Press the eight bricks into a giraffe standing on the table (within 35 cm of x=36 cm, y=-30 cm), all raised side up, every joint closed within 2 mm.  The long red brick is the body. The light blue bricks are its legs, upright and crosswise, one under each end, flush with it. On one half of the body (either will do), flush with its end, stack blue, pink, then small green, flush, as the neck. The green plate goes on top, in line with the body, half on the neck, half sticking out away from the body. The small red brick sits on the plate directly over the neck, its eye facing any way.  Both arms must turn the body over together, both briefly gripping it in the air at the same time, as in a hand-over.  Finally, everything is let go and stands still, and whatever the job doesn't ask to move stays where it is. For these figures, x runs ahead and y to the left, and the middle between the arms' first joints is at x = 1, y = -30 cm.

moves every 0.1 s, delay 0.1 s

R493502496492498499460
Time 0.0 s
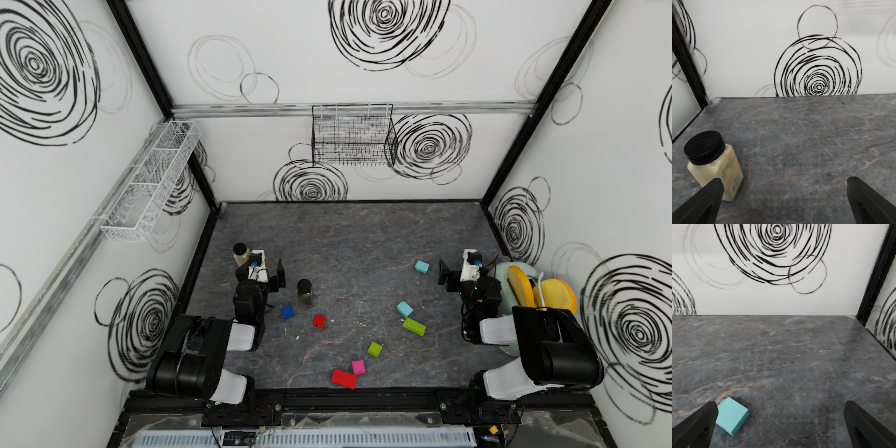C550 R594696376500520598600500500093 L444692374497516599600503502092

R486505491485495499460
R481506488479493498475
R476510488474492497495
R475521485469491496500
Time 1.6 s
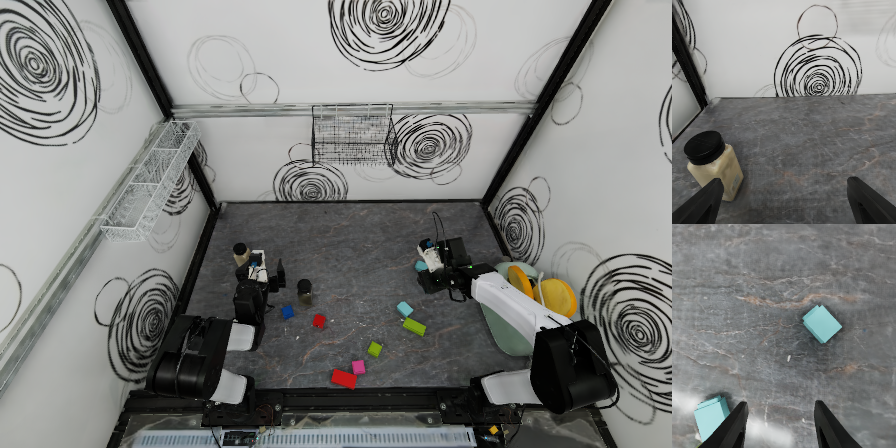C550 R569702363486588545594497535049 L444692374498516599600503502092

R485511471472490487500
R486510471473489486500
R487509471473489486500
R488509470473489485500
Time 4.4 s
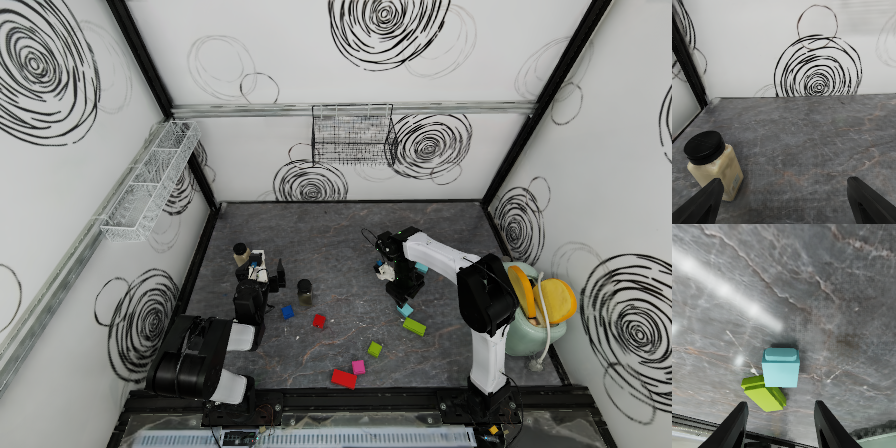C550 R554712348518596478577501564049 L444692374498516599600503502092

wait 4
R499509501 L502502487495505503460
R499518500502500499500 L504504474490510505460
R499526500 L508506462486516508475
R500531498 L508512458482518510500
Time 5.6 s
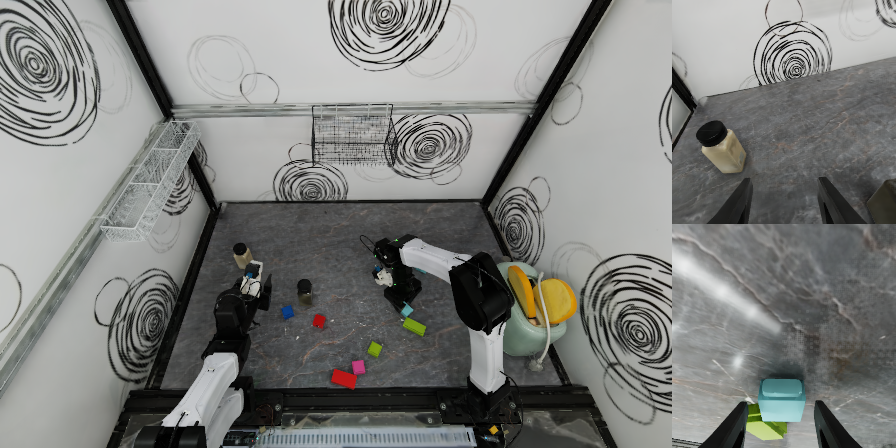C550 R554720348518596479576500565049 L445689357514530594597514481050

R501508499 L521527452475524513500
R501507498 L522521452477524513500
R502506497 L527519453479524513500
R502506497 L529516454481524514500
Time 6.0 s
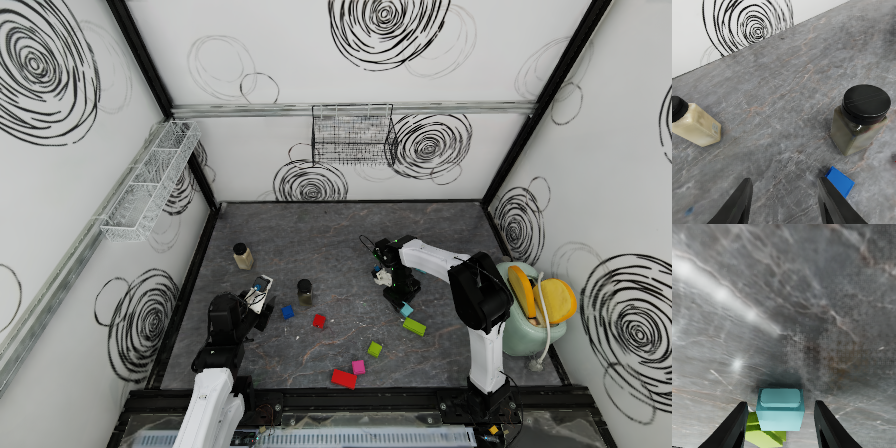C550 R553721348518596480576500565049 L450694345526550582589521459050

R502505497 L533515457482524514500
R501503499 L530512461483522515500
L527509466485520516500
L524509469486518516500
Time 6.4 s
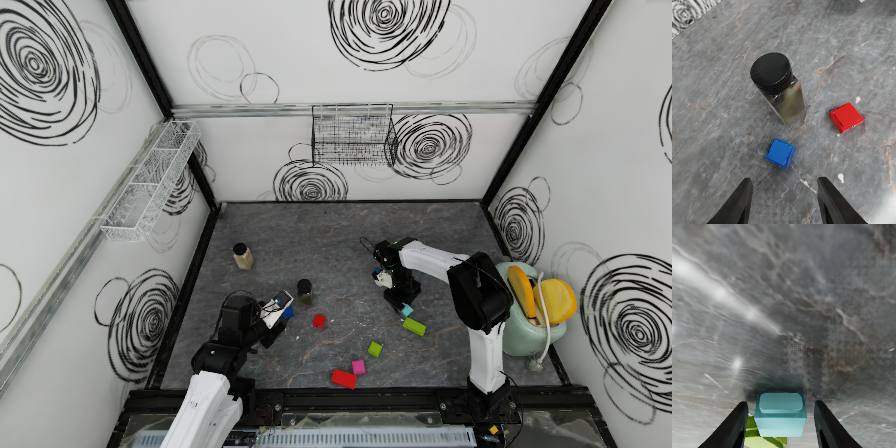C550 R554722348518596480576499565049 L462698333539567563570522433050

L523508472488516517500
L522507474489515517500
L522504476490514516500
L521503478491513516500
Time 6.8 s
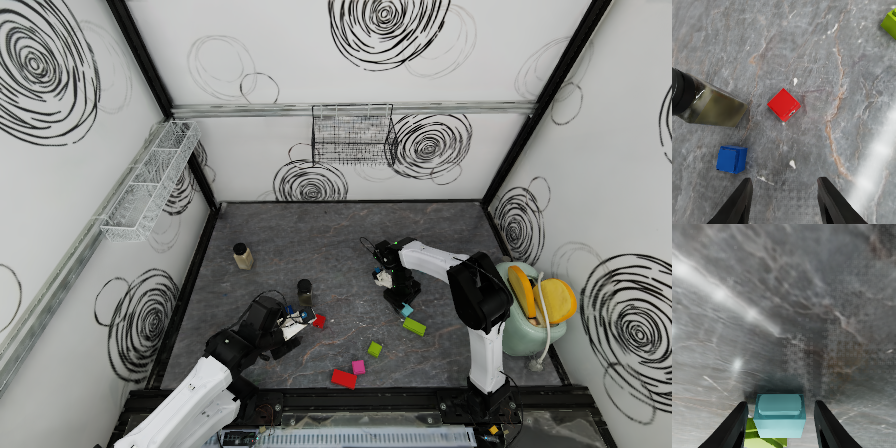C550 R554722348518596480576499564049 L474702321540582540543522412050

L521503479492513515500
L523502479492514515500
L524502479493514515500
L525501479493515515500
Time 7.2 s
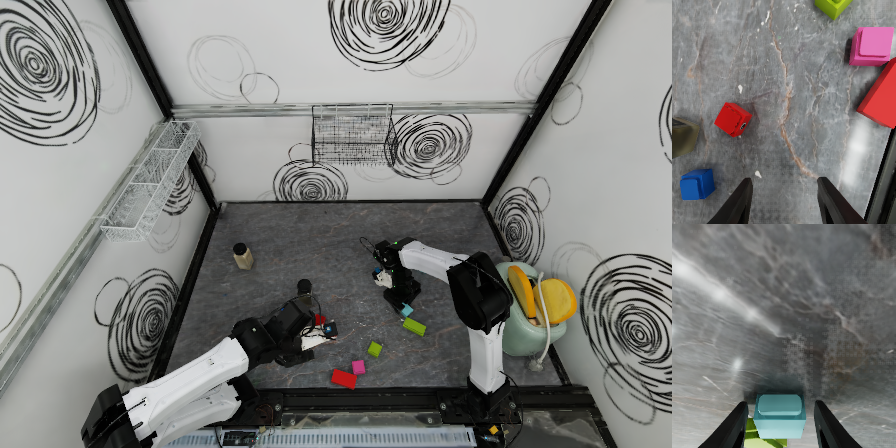C550 R554722348518596480576499564049 L482705314533591525524518404050

L525501478493515515500
L525500478494515515500
L525501478494516516500
L522502478494515515500
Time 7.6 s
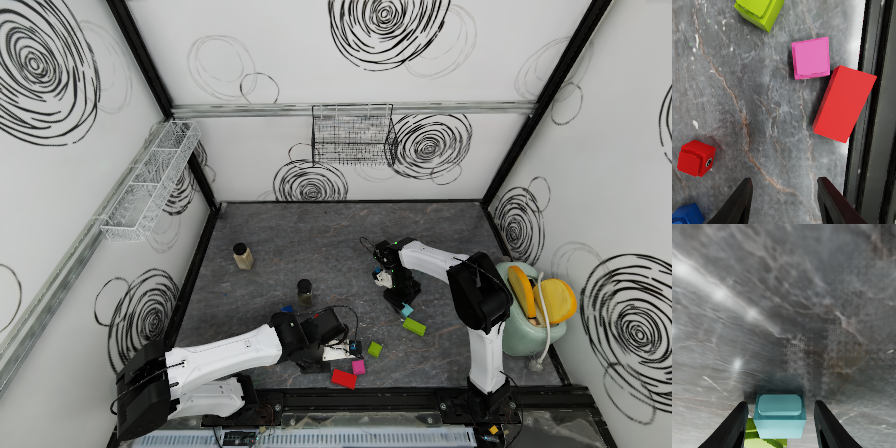C550 R554722348518596480576499564049 L494707306521597511498512401050

L512501485495510512500
L508501487496509511500
L506501488497509510500
L508501488497510510500
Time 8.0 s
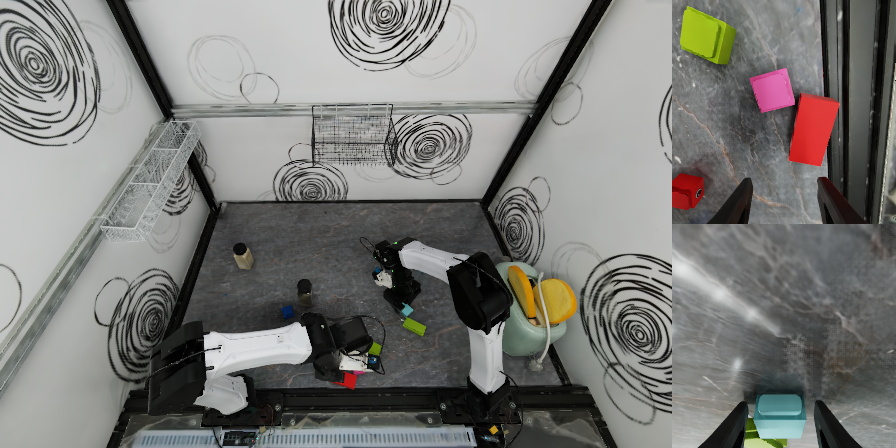C550 R554722348518596480576499564049 L501708301512599506486507401050

L506501489497509509500
L502500493497507508500
L500501494498506507500
L498502494497505507500
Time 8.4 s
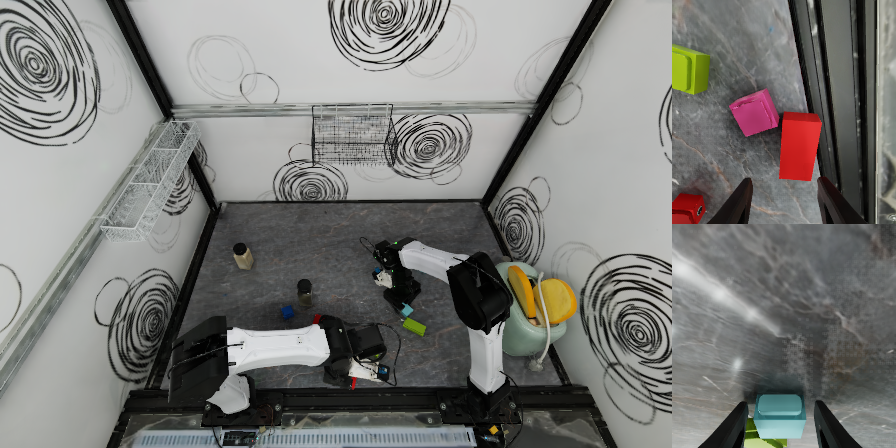C550 R554722348518596480576499564049 L504710299508600504478505402050

L499503494497505507500
L499503494497505507500
L500503493497506506500
L498501494498504505500
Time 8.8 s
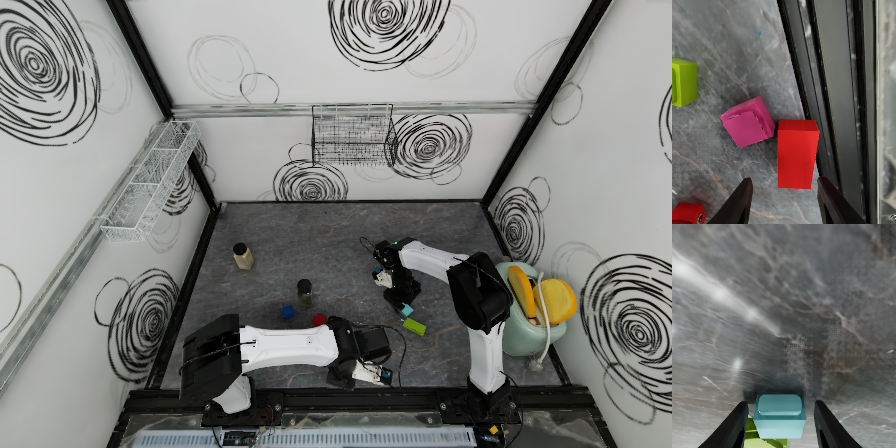C550 R554722348518596480576499564049 L505712298504600503474504403050

L497499495498503504500
L496498497498502504500
L496497498498501504500
L496497497498501504500
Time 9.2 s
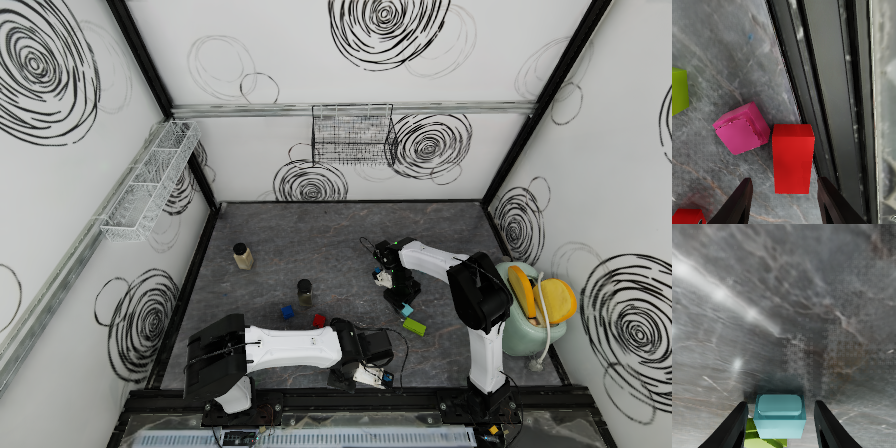C550 R554722348518596480576499564049 L506712297502600502472503404050

L495497497498501504500
L495498497498501503500
L496500498
L497500498
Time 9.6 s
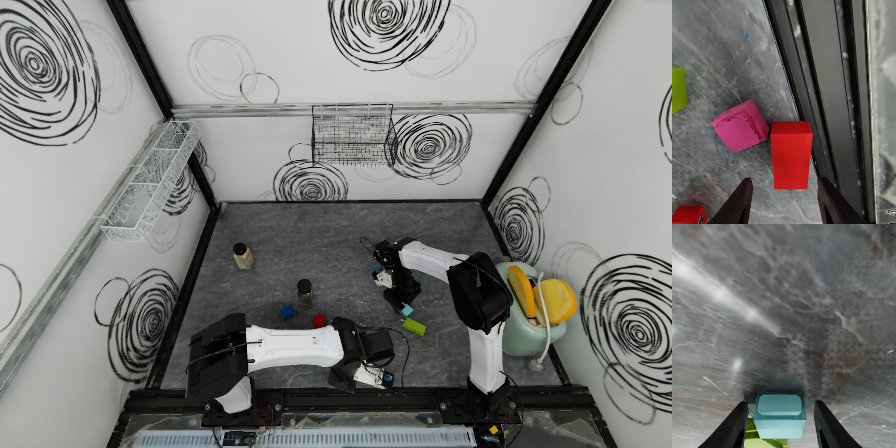C550 R554722348518596480576499564049 L505712297500600501471501404050

hold
hold
hold
hold
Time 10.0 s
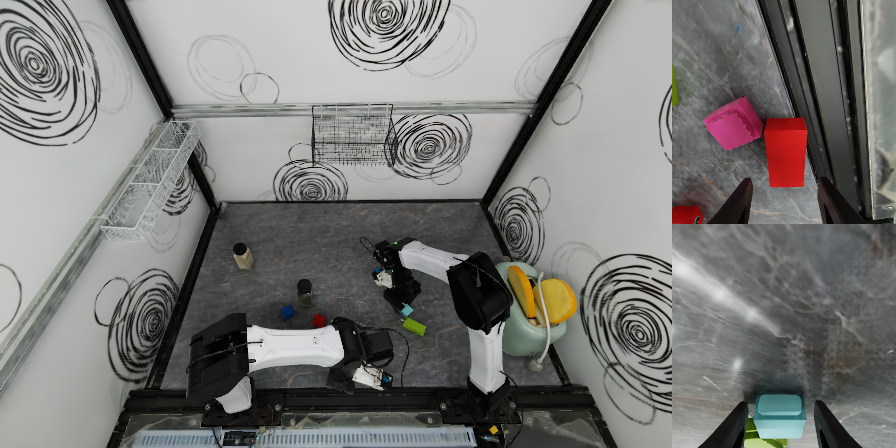C550 R554722348518596480576499564049 L505712297499600500471500404050

R500500500500500500460 L501507500
R500500500500500500460 L502514499500499499500
R500500500500500500470 L502520499
R500500500500500500470 L499524499500498499500
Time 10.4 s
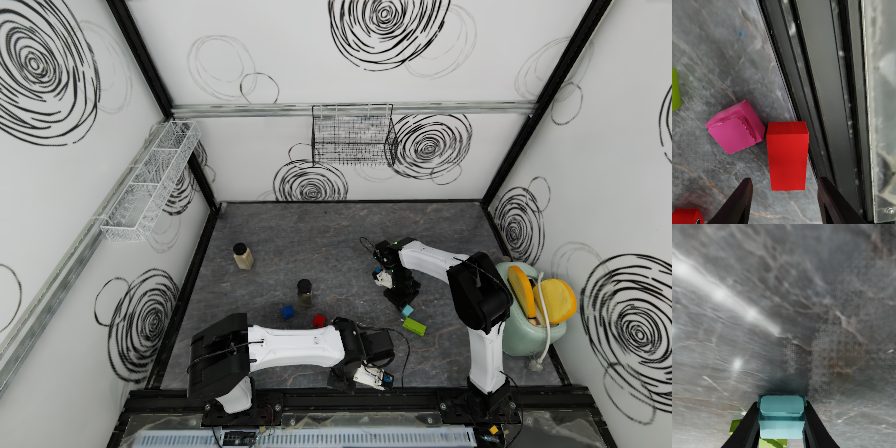C550 R554722348518596480576499564030 L505713297500600500471500404050

R498492500502500505470 L498522499
R497485500503500511490 L499518499
R492480501506499518490 L501512500
R485476505510499525490 L500509500
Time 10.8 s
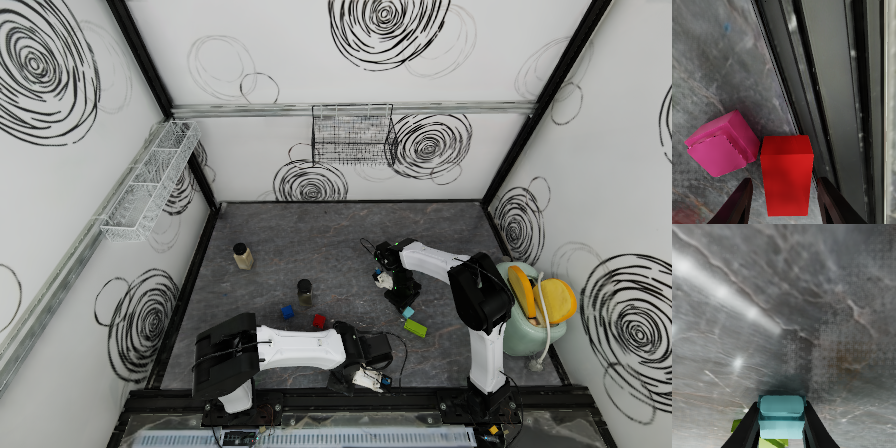C550 R554721345515596478576503565030 L505718297500600500471500404050

R477476511513498529490 L498507499
R471478513515497531490 L497506499
R467483514515496532490 L496506499
R466485514515495532490 L496505499
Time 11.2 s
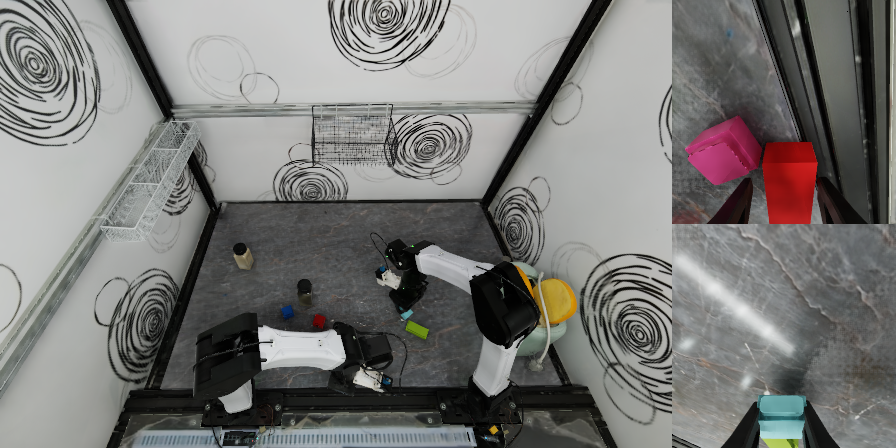C550 R551717344496599485574514566030 L506719297501600500471501404050

R466484516517494532490 L498503499
R464483518518493533490
R464482519519492533490
R463481520520492533490
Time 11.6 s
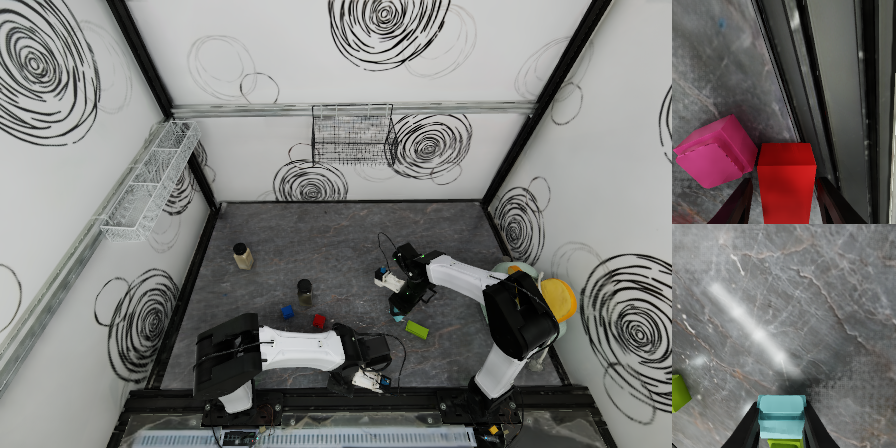C550 R545718343472596491567526570030 L505720296501600500472501404050

R463479520521491533490
R463479519522490532490
R463480519522489532490
R464480518522489531490
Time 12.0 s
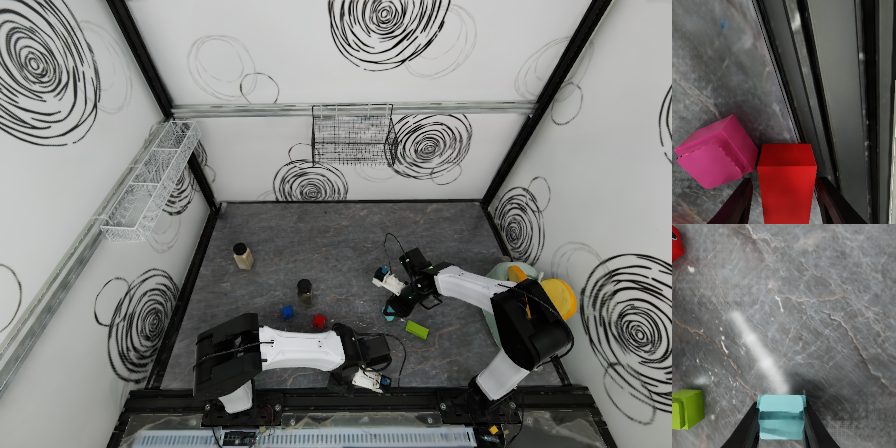C550 R538717344450586499555533577030 L505720296501600500473501404050

R466481517522488530490
R468481515523488529490
R469482514523487528490
R469482513523486527490
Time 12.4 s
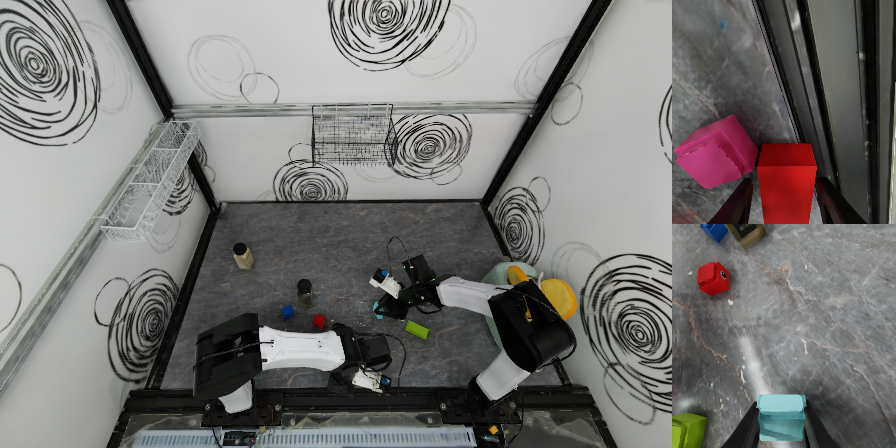C550 R531716345430571505540533586030 L505720296501600500473501404050

R469482513523486526490
R471483511524486526490
R471484508524485525490
R472484506524485524490
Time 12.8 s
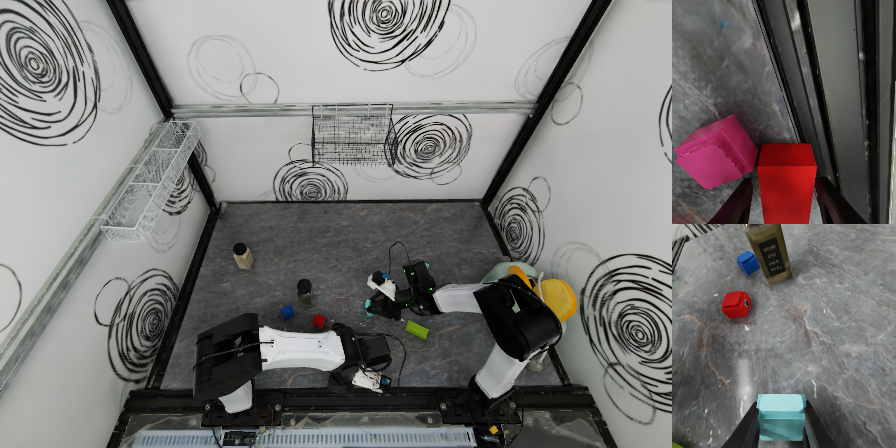C550 R524716347416554506523526594030 L505720296501600500473501404050

R479484505520488518490
R482486504519489517490
R484488503519489516490
R485489503518489516490
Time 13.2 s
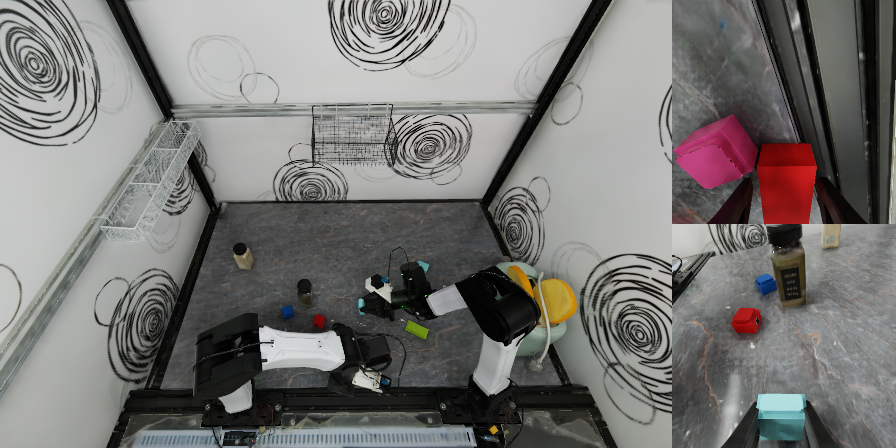C550 R519716347408539503510515598031 L505720296501600500473501404050

R489491502515492512490
R492494502511495508490
R495497502509497506490
R496499502507497504490
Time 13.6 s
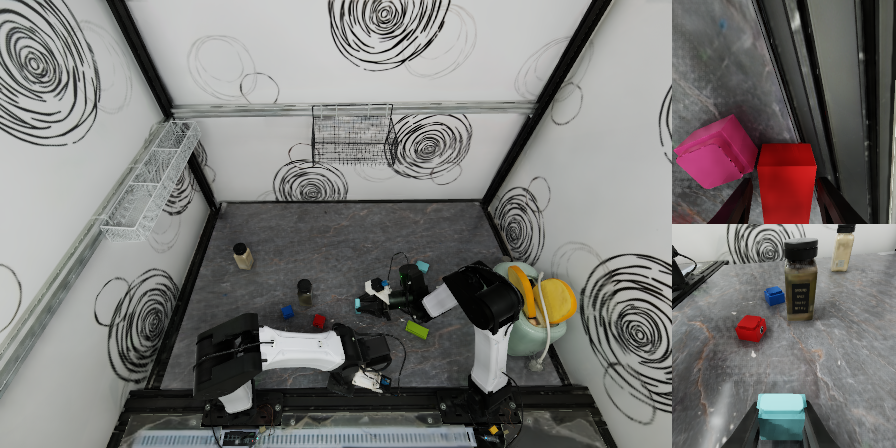C550 R516716348405531501503507600031 L505720296501600500473501404050

R497500501506498503490
R498499501504499502490
R498499502503499502490
R498499502
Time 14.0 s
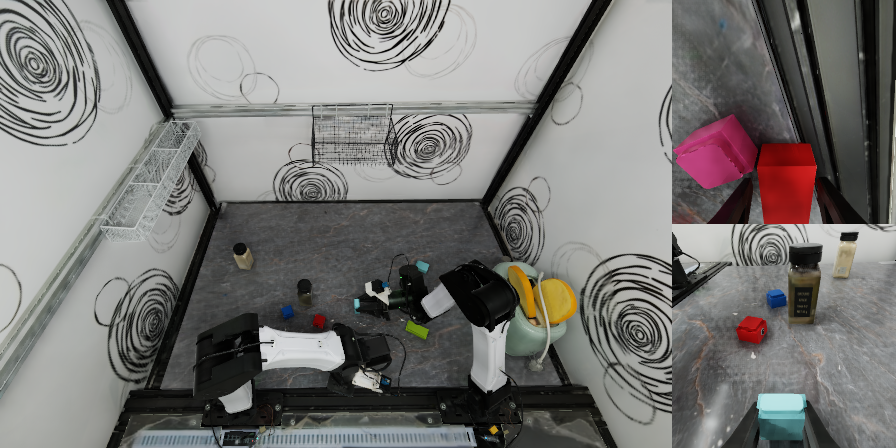C550 R516717348404528500501503600031 L505720296501600500473501404050

R498499502
R499499502
R499499502
R499499502
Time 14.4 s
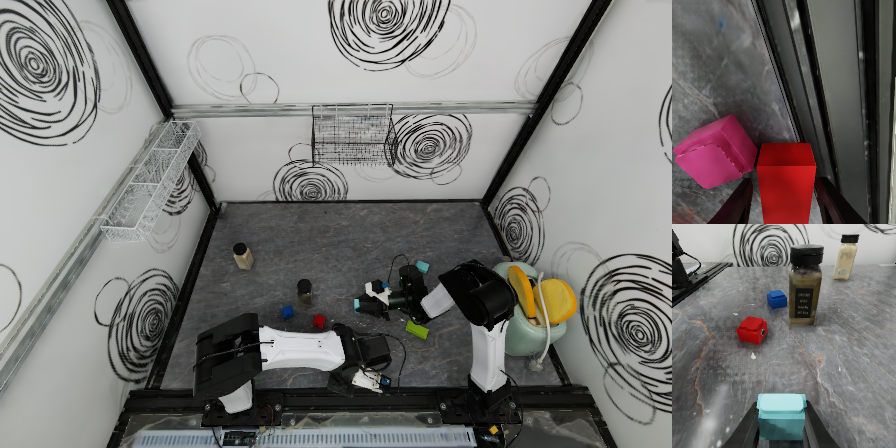C550 R516717348404527500500502600031 L505720296500600500473500404050

R499499502
R499499501
hold
hold
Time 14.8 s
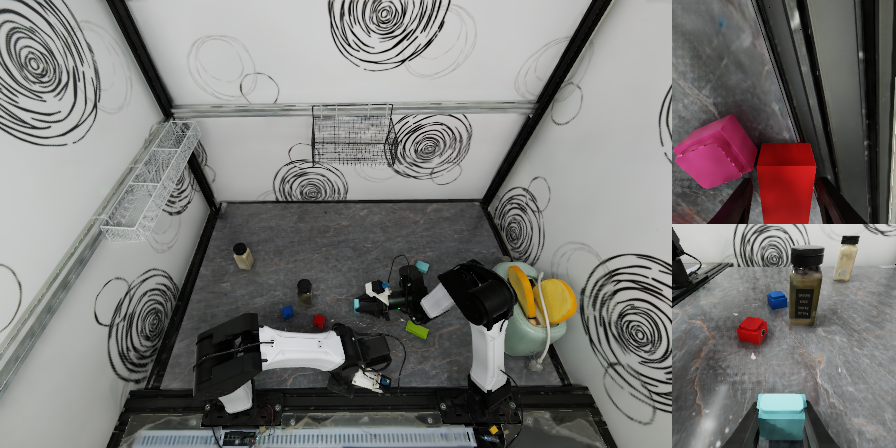C550 R515717348404527500500502600031 L505720296500600500473500404050

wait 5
R500499501501501500519
R500499501501501500519
R500499501500500500517
R500498500
R500497499
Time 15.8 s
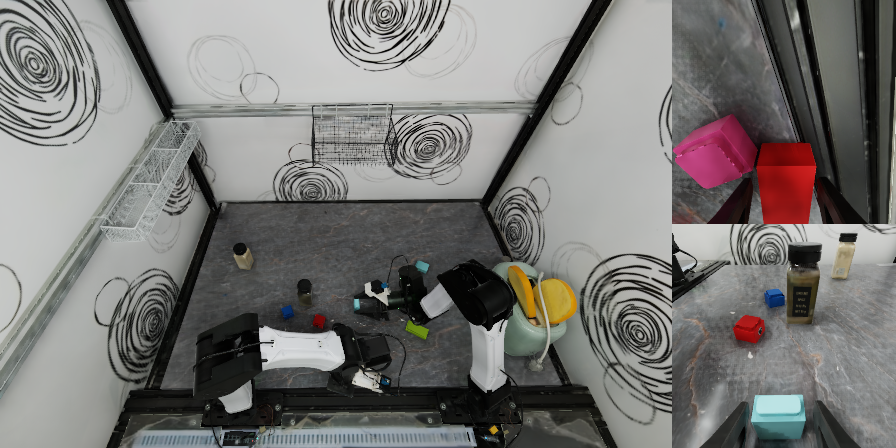C550 R515717348404528501501501600048 L505720296500600500473500404050

R500497499
R500483499
R500470499
R509464506499505496500
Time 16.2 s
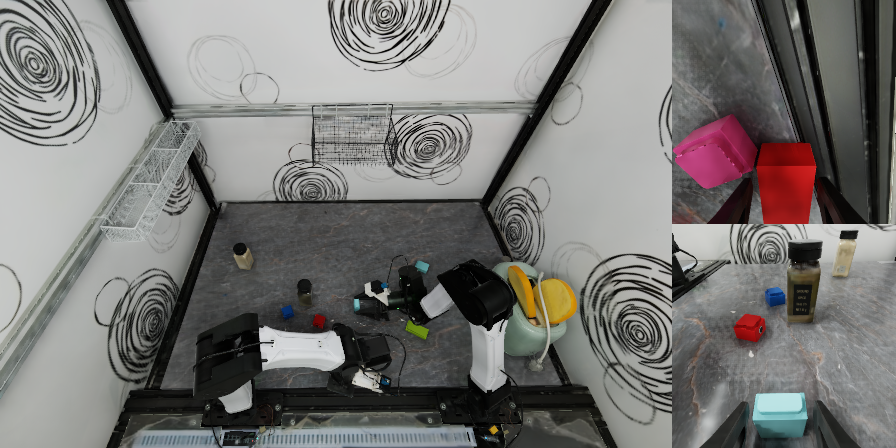C550 R515717348404529500501503600048 L505720296500600500473500404050

R517463514499510491500
R526477520497515485500
R534493524494517480500
R538506523491517477500
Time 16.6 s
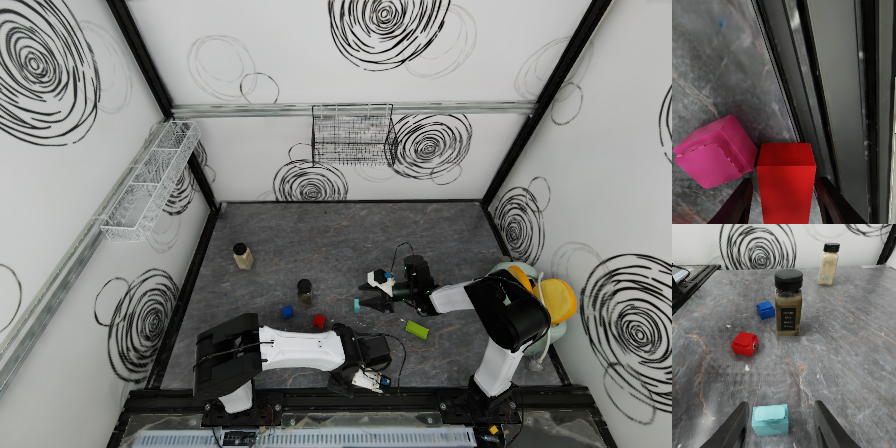C550 R520705353408537510512502599048 L505720296500600500473500404050

R539510521490517476500
R539509519491515475500
R540506518492514475500
R541503519492513474500
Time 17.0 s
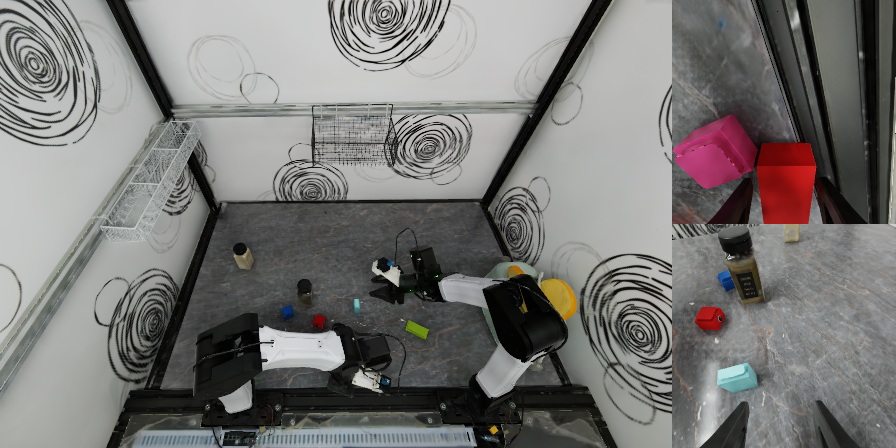C550 R530708360421558519528507596048 L505720296500600500473500404050

R542502518492512474500
R542502517492510473500
R543505515491509473500
R543509514489508472500
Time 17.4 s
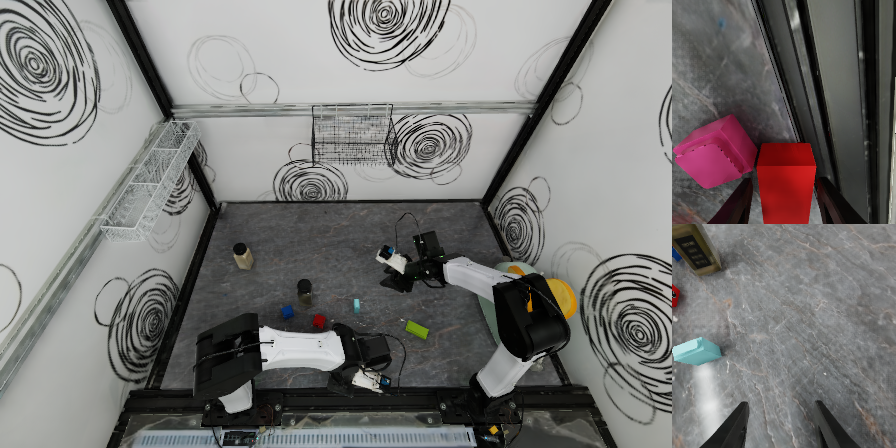C550 R539707368437574524539504592048 L505720296500600500473500404050

R545513511487508471500
R545512510486506471500
R546510510486505471500
R546508510486504472500
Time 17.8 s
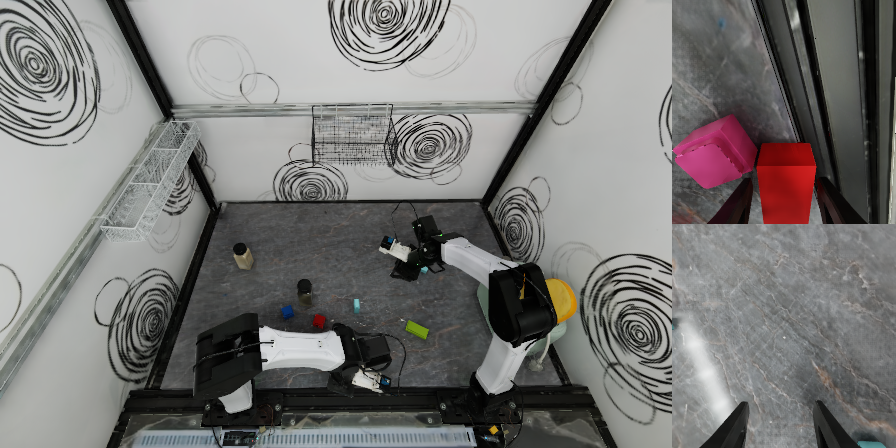C550 R549708376459589520547501588048 L505720296500600500473500404050

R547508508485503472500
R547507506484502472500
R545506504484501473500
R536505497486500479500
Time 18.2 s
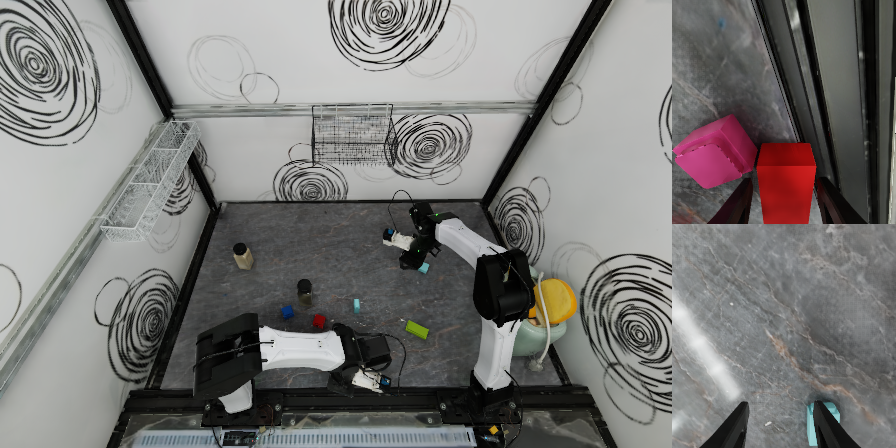C550 R561710385486598511550498587048 L505720296500600500473500404050

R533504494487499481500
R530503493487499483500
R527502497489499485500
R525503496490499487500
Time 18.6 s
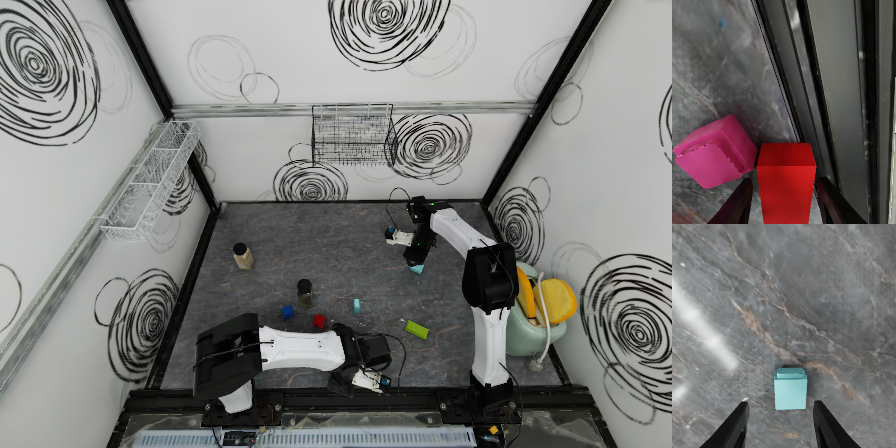C550 R566711387499600503549497587048 L505720296500600500473500404050

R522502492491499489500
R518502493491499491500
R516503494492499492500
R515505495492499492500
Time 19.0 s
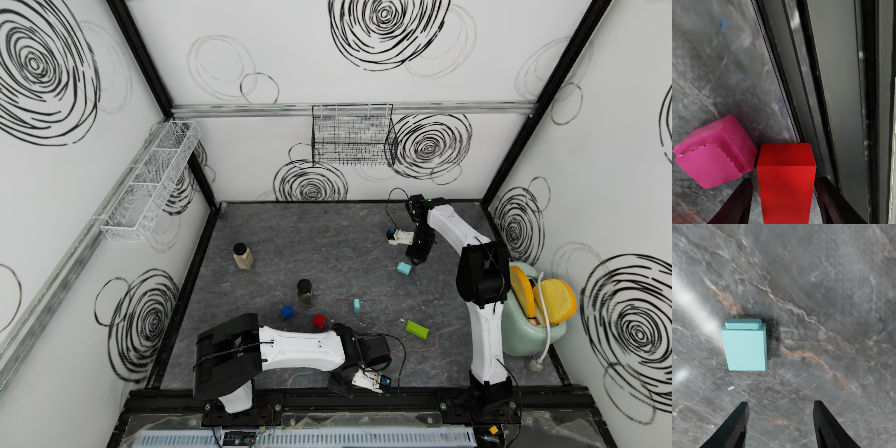C550 R570712388508600498548498587048 L505720296500600500473500404050

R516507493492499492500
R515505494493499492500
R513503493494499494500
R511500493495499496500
